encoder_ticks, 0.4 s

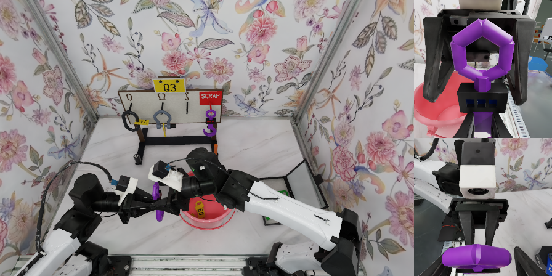R joints 59 75 69 -21 -29 -9, 135 80 312, -1 91 -41, 100 -2 -8, 69. L joints -20 38 24 7 71 -1, 126 90 274, -1 -100 -4, -99 0 11, 20. Camera -130 -55 880, 64 0 -77, 0 -100 1
2721,2907,2833,1812,1722,1944,69,1823,2483,2323,2132,2857,2041,20

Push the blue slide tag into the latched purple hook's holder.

2666,2841,2832,1701,1674,1917,70,1823,2483,2323,2132,2858,2041,0
